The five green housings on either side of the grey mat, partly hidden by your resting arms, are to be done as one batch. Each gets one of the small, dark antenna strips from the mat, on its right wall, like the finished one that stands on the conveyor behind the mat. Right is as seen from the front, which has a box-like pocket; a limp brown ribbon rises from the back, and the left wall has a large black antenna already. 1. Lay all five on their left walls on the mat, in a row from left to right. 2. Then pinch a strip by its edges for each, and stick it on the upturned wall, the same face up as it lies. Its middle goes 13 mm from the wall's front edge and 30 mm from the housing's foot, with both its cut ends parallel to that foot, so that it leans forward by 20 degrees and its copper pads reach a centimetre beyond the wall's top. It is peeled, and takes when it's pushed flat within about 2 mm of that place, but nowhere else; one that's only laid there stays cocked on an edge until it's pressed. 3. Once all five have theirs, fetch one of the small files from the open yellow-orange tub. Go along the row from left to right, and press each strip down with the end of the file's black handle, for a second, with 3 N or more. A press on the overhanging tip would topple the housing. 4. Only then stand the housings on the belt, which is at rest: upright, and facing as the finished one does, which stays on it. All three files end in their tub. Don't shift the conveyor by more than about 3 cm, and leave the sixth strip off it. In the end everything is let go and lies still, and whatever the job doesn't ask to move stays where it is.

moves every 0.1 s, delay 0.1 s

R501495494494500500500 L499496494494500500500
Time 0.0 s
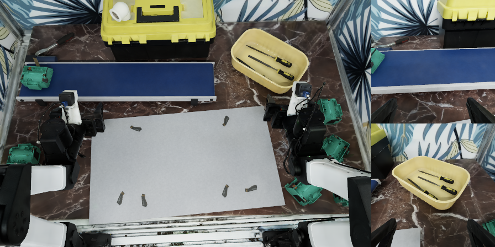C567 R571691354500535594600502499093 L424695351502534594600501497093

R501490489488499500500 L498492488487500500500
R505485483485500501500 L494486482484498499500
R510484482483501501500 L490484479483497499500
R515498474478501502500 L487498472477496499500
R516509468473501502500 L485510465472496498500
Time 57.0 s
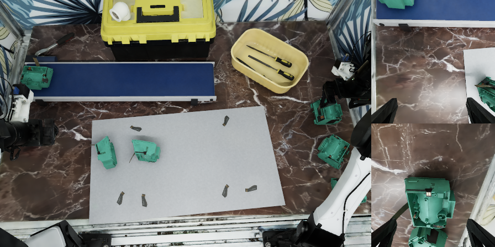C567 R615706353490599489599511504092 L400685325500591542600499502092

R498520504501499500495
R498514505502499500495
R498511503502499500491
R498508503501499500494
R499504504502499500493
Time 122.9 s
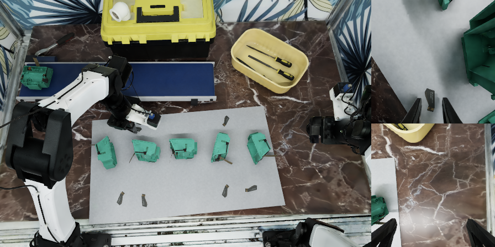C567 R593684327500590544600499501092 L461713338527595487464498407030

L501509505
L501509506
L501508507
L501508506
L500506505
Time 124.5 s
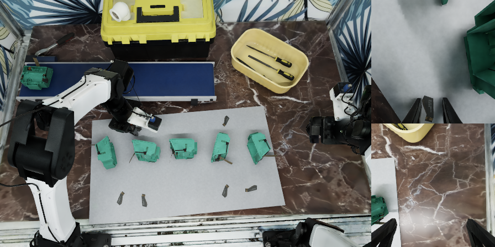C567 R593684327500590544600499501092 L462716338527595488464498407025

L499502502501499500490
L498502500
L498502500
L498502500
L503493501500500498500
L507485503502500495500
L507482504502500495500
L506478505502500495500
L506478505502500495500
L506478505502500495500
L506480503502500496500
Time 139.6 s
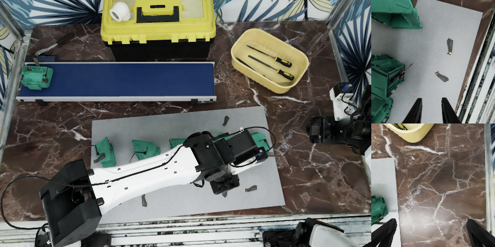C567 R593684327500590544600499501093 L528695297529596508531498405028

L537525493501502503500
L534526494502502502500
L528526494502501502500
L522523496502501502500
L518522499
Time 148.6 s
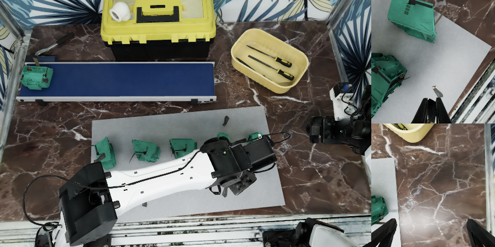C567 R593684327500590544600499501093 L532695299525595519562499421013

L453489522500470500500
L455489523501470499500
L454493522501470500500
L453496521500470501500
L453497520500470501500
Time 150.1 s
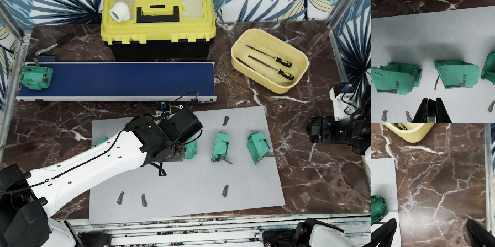C567 R593684327500590544600499501093 L485692315500596529600499502013

L474499510501486502500
L479501507501489502500
L482503505501491502500
L484505504501492502500
L485504505501493502500
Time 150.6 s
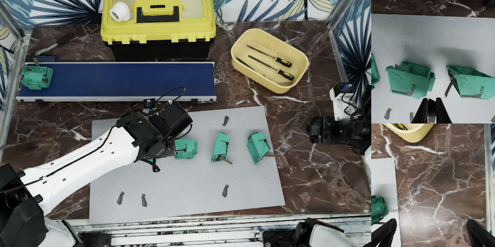C567 R593684327500590544600499501093 L478693317496596527599500514013

L487503506502493502500
L487503507502493501500
L488503507502494501500
L491501507502495501500
L494498506503496501500
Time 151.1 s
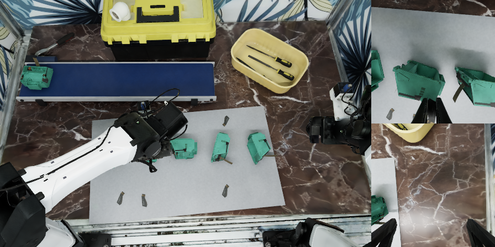C567 R593684327500590544600499501093 L475696317493597525598502518013

L495497505503496501500
L495497505503496501500
L495497505503497501500
L496498504502498501500
L497498503
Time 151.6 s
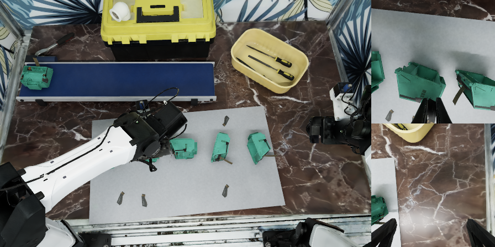C567 R593684327500590544600499501093 L474695318493596527598502521013

L497499502
L499500501
L500500501
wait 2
L500502500
L499504500
L499504500
L499503499
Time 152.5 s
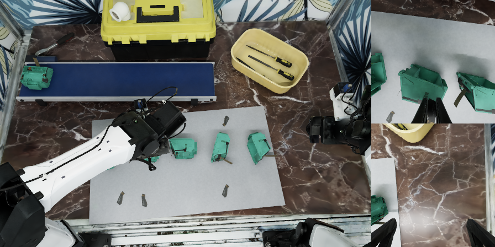C567 R593684327500590544600499501093 L473695318492596528598502522013

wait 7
L501502500500500500500
L502504500
L502505500
L501507500
L500508499
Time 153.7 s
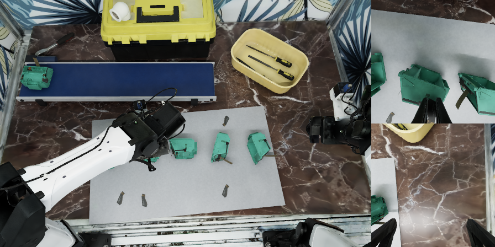C567 R593684327500590544600499501093 L473696318492596528597502522013

L500509498
L499509497498500501500
L499509495497500501500
L498509494497500502500
L498509495497500502500
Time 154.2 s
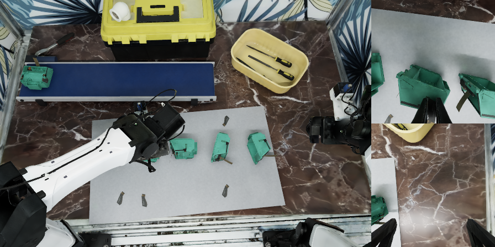C567 R593684327500590544600499501093 L473698318492596528597501522013

L498509495497500501500
L498509495497500501500
L498509495497500501500
L499509495497500502500
L498508495496500502500
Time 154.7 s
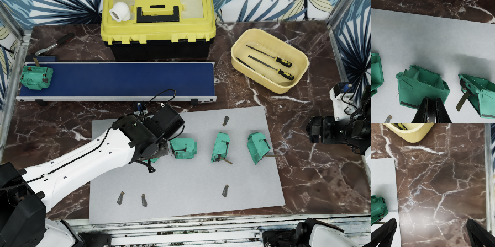C567 R593684327500590544600499501093 L473698318492595529597501523013

L498508495496500502500
L498508495496500502500
L498510493495500502500
L497512491494500503500
L496514490493500503500
L494516488492500504500
L494517487492500504500
L494516487492500504500
L494516488492500504500
L494516488492501504500
L494516488492501504500
L494516488492501504500
L494516488492501504500
L494516488492501504500
L494516488492501504500
L493518486491501504500
L492520484490501505500
L491522482489501505500
L490524480488501506500
L491524480488501506500
L491524480488501506500
L491522481489501505500
L490522481489501505500
L491522481489501505500
L491522480489501505500
L491522480488501505500
L491522481488501505500
L494507490494500503500
L498493500501500501500
L500488500500501500500
L503484499
L503484499
L503485501
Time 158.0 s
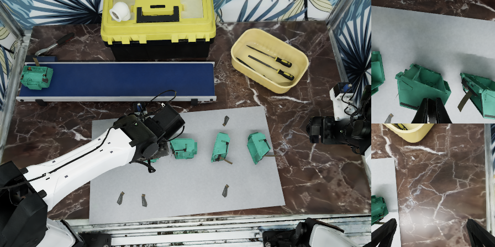C567 R593684327500590544600499501093 L473698317491596527597503523013

L504488503
L505488504
L505488505502500498500
L506488506502500497500
L505490506502500497500
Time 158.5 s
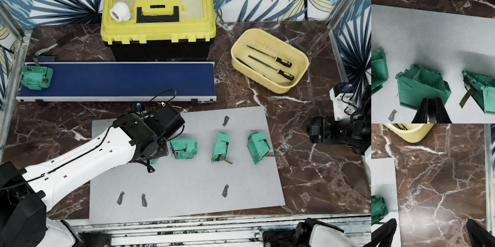C567 R593684327500590544600499501093 L472697317490596526597504522013

L503494503
L501497501
L501497501
L501497501
L501497501
L501497500
L500498500
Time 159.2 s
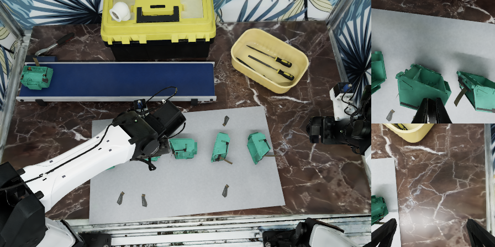C567 R593684327500590544600499501093 L474695318492596527597502522013

hold
hold
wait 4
L502499500500503501500
L505498500500506501500
L504498501500505500500
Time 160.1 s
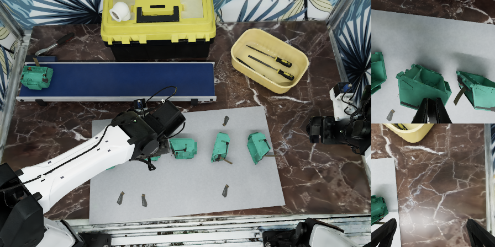C567 R593684327500590544600499501093 L474695318493596527598501521013

L503499501500503500500
hold
hold
hold
hold
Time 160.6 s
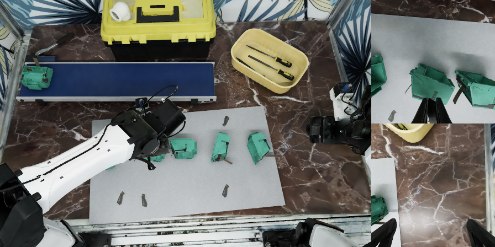C567 R593684327500590544600499501093 L474694318493596527598502518013

L504501500500501500500
L506503500
L509504499500502500500
L510506499
L510507499500502501500
L507508500
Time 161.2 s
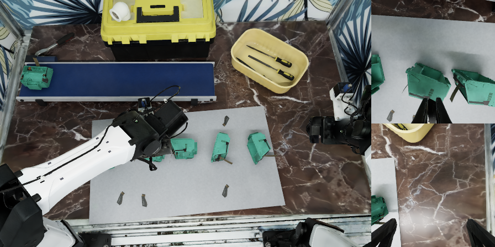C567 R593684327500590544600499501093 L476693318495596528599501516013

L504509501
L502509501
L502509501
L502509501
L502508501
L501507501
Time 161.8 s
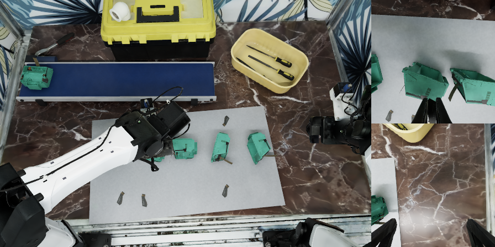C567 R593684327500590544600499501093 L477694318494596528599501515013

L501503501
hold
hold
hold
hold
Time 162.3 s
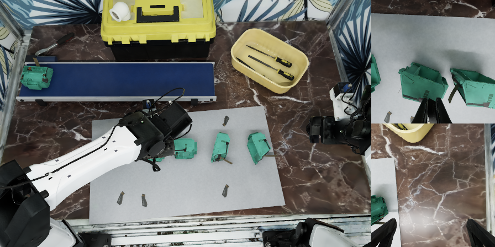C567 R593684327500590544600499501093 L477695318494596527599502515013

L499504502
L500507503
L500508503
L499509501
L497509499
L495510497
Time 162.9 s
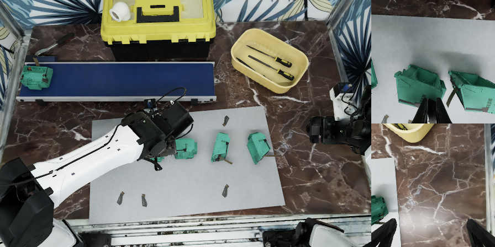C567 R593684327500590544600499501093 L478697319494596528599501515013

L493512495497499501500
L493512493496500502500
L493510494496500502500
L493510493496500502500
L493510494496500502500
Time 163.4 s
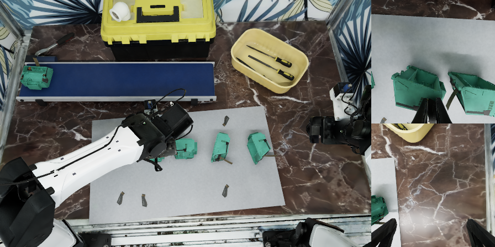C567 R593684327500590544600499501093 L479698319495596529599501515013

L493510493496500502500
L493510493496500502500
L493510493496500502500
L493510492496500502500
L493510492496500503500
L493510491495500503500
L492510491495500503500
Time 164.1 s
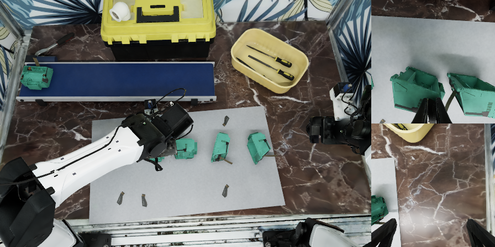C567 R593684327500590544600499501093 L479698320495595530599500516013

L492510492495500503500
L494503495498500502500
L496497499500499501500
L495492496
L495488494500499500500
L495488494
L496488496
L498488497
L498489498
L499489498
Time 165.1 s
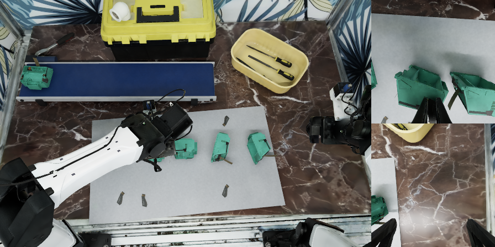C567 R593684327500590544600499501093 L478698319494596529599502516013

L499489498
L500490499
L501492500
L502495501
L503498502
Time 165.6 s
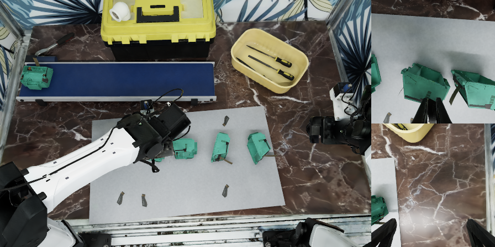C567 R593684327500590544600499501093 L477695318494595529599501517013

L503498502
L503498502
L502499502
hold
hold
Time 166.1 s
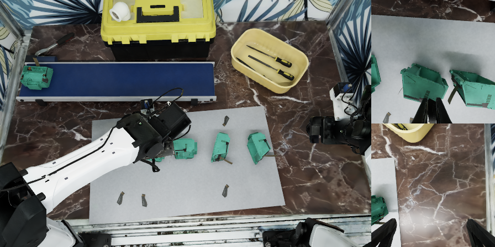C567 R593684327500590544600499501093 L477695318494595530599501517013

hold
L501503501500501500500
L501506502
L501506501
L500506500
L499506500
L499506499
L499506499
L498506499
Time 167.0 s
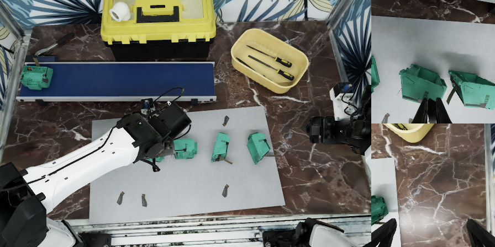C567 R593684327500590544600499501093 L478694319495595530599500517013

L498506499
L498506499
L499505499
L499504499
L499502499
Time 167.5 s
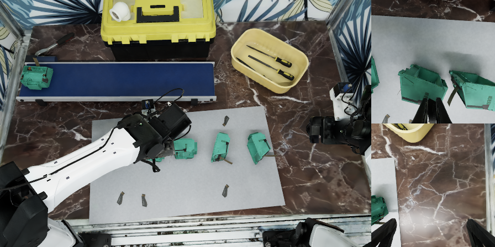C567 R593684327500590544600499501093 L477696318495595530599501516013

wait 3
L500501501
L501502502500501499500
L501504502
L502506501
L500506499
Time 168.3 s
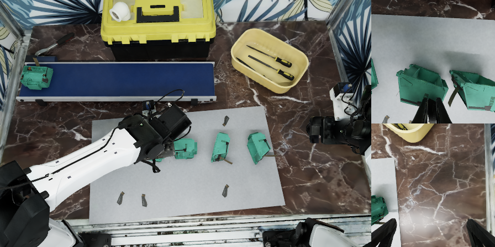C567 R593684327500590544600499501093 L478697318495595529599501515013

L500507499
L498507497499500501500
L496509494497500502500
L494509493496500503500
L493509493496500503500
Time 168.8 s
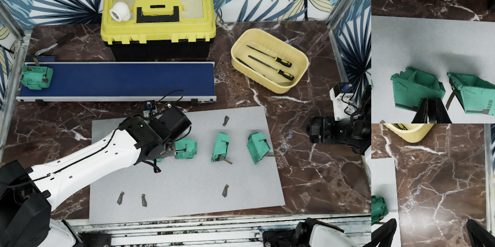C567 R593684327500590544600499501093 L479698319497595531599498515013

L494509493496500503500
L494509492496500503500
L494509492496500503500
L494509492496500503500
L494509493496500503500
L494509493496500503500
L494509493496500503500
L497500498499500501500
L500493503502499499500
L497490500501499500500
L495486497500499500500
L495487497
L496487498
L498487500
L498487500
L498487500
L498487500
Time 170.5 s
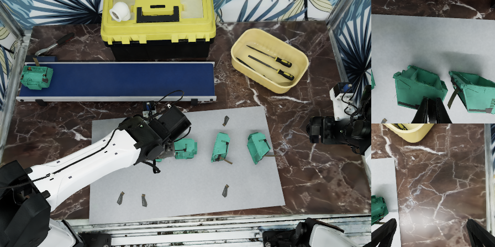C567 R593684327500590544600499501093 L478698318496595530599500514013

L499488501
L502490503502499498500
L503493504502499498500
L502497503
L501500502
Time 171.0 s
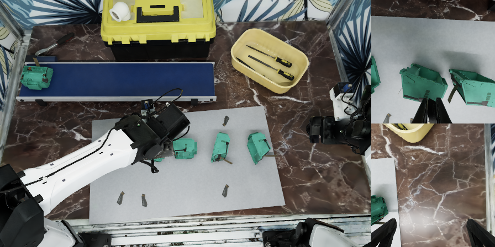C567 R593684327500590544600499501093 L477695318496595530599500515013

L501500502
L501500502
L501500502
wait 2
L501503502
L501506502
L500507501
L500507501
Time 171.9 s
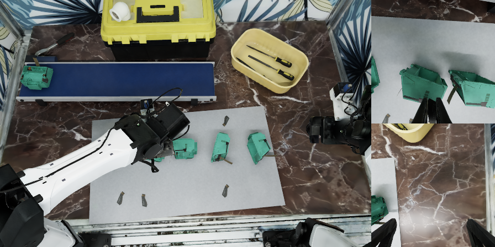C567 R593684327500590544600499501093 L478694319497595531599498515013

L499507499
L498507499
L498508498
L498508498
L498507498
L498506498
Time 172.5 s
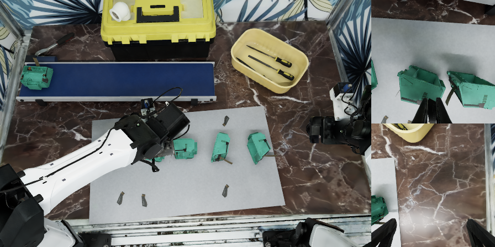C567 R593684327500590544600499501093 L478695319497595532599498516013

L498505499
L499504499
L499503499
hold
hold
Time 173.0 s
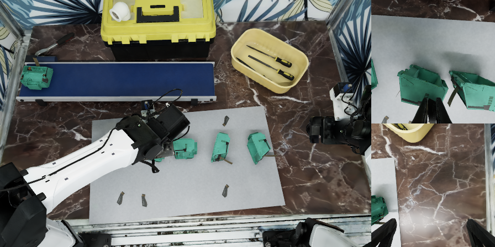C567 R593684327500590544600499501093 L477696318496595531599499516013

hold
L500501500500499500500
L501503501
L501505501
L501506501
L499507499
L499507498
L498507496499499500500
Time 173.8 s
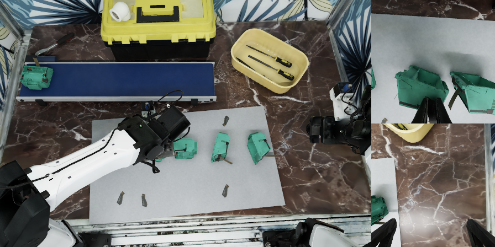C567 R593684327500590544600499501093 L477698319495595531599500516013

L497508494497500500500
L498507494497500501500
L498507494497500501500
L498507494497500501500
L498507494497500500500
L498507494497500500500
L498507494497500501500
L498507494497500501500
L498507494497500501500
L498507494497500501500
L501497500501500499500
L504488506505499497500
L503485503502500498500
L502483499499500500500
L502483499
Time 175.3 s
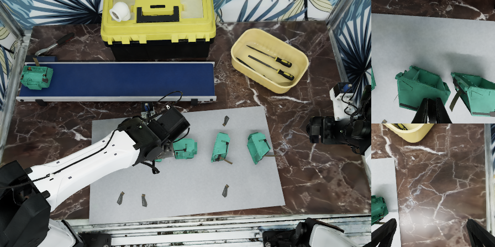C567 R593684327500590544600499501093 L477698319495595531599500516013

L503484501
L502489500
L501491499
L503491500
L504491501
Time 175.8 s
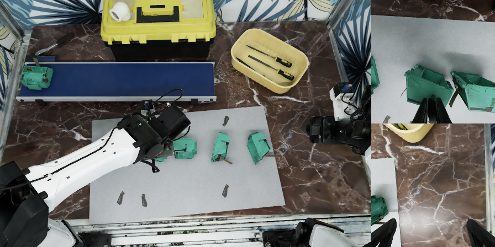C567 R593684327500590544600499501093 L477696319494595530599501516013

L503492501
L502494500
L501497499
L501497499
L501497500
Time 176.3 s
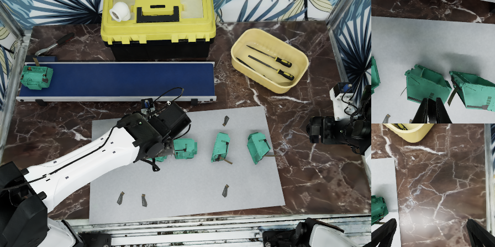C567 R593684327500590544600499501093 L477695319495595530599500516013

L501497501
L501497501
L501498501
hold
hold
hold
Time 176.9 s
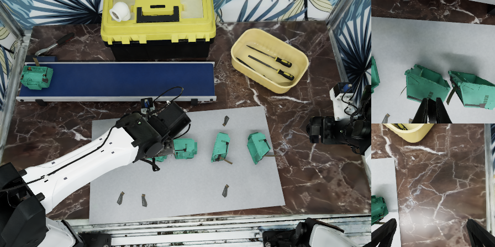C567 R593684327500590544600499501093 L478694319495595531599499516013

L502502500505499501500
L503505500510497502500
L503506500512496503500
L500507501510497503500
L498504505507497502500
L496503506505497502500
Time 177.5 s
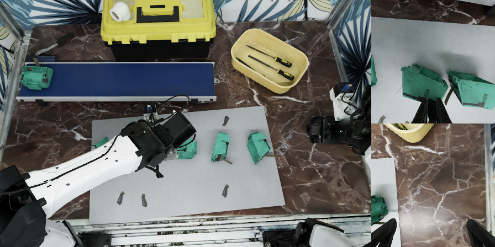C567 R593684327500590544600499501093 L479695318493593537598500518013

L497503504504498502500
L496503503503499502500
L497503502502499502500
L497503501
L498503500
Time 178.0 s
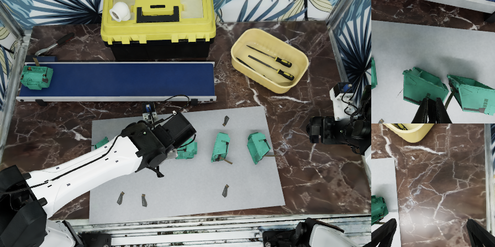C567 R593684327500590544600499501093 L478695319492591540598500520013

L499503499
L499502499
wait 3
L501503499500501501500
L502504499
L502504499
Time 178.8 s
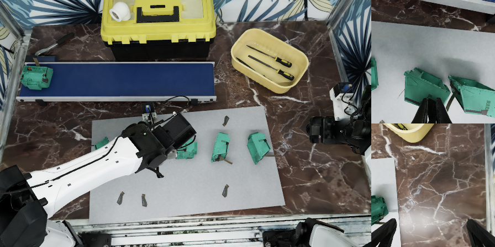C567 R593684327500590544600499501093 L478695319491591540598500520013

L501504500
L500504500
L500504500
L500504500
L500504500
L500504500
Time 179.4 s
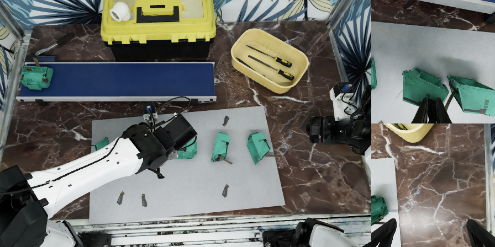C567 R593684327500590544600499501093 L479696319492591541598500520013

L500503500
hold
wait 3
L500500500500501499500
L500501501
L500503501
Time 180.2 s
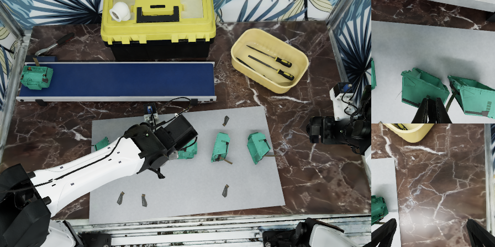C567 R593684327500590544600499501093 L479697319491591541598501519013

L501503501
L500504500
L498506498
L497508497498501501500
L496508495497501502500
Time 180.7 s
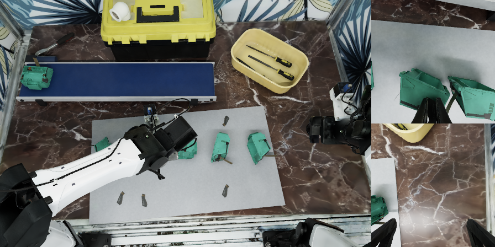C567 R593684327500590544600499501093 L479698319492591541598500519013

L496509494496501502500
L496509494496501502500
L496509494496501502500
L496509494496501502500
L496509494496501502500
L496509495496501501500
L496508495496500501500
L497508495496500501500
L497508494496500501500
L496510493495501502500
L495512491494501502500
L494515490493501503500
L493517488492501503500
L492518486491501503500
L492518487491501504500
L492517487491501504500
L492517487492501504500
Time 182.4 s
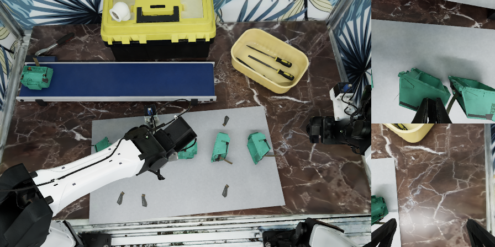C567 R593684327500590544600499501093 L479698319492591541598500519013

L492517487492501504500
L492517487491501504500
L492517487491501504500
L492517487491501504500
L492517487492501504500
L492517487492501504500
L491519485490501504500
L490521483489501505500
L489523481488501505500
L488525480487501506500
L488525480487501506500
L488525480487501506500
L488525480487501506500
L488525480487501506500
L488525480487501506500
L488525480487501506500
L488525480487501506500
L488525480487501506500
L488525480487501506500
L490518486491500505500
L493511492495500504500
L495506496497500502514
L498500499499500501500
L497501498
L494502497498500502494
L494501497498500502494
